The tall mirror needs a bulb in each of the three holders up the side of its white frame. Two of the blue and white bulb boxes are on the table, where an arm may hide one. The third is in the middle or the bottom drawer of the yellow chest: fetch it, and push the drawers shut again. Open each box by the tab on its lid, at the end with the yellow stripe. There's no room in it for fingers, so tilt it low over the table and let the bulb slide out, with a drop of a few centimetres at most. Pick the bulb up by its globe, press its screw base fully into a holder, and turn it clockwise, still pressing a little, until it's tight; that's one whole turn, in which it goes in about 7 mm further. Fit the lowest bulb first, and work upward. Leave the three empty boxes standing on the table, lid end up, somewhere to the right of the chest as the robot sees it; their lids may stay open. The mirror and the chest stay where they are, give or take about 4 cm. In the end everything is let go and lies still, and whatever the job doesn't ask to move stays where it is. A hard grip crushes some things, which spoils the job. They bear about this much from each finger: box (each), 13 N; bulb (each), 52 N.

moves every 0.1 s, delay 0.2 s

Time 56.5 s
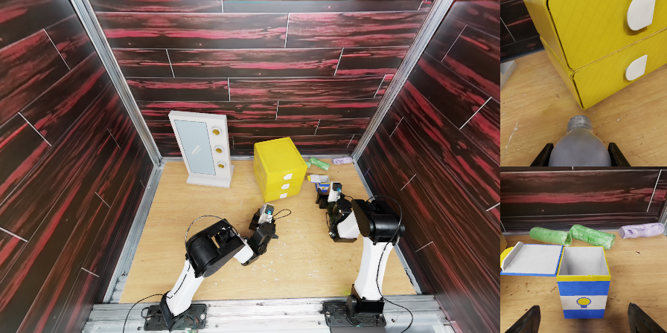C549 R592702393503517598600500497068 L513704364516527595595521478042

L474473508507503499500
L476471509508503499500
L477470511508504499500
L470469512508504500500
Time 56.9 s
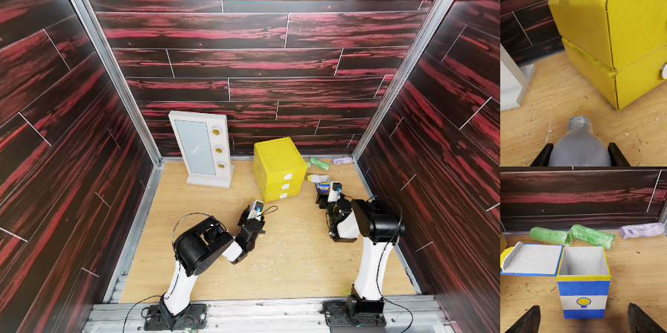C549 R592702393503517598600500497068 L501701368515526596594526478042

L477471511508503499500
L478471512508503499500
L478471513508504500500
L472471515508504501500
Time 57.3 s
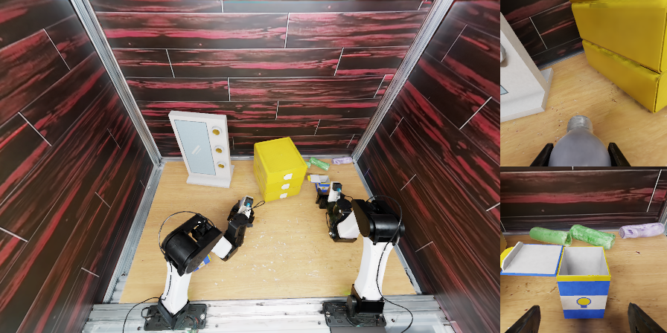C549 R592702393503517598600500497068 L491698371513524596593530480042

L477472513508503500500
L480471514509504499500
L480472515509504499500
L475470519510504500500
